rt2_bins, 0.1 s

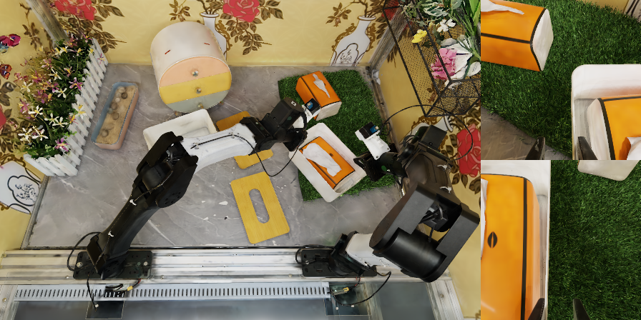R 282 -392 107, 54 30 -79, 55 -83 6, 25. L 379 -227 106, 44 -64 -62, -84 -55 -3, 26. Camera -103 -20 846, 46 -2 -89, -1 -100 2

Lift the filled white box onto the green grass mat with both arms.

0 128 128 131 128 129 128 184 129 128 131 128 128 128 185
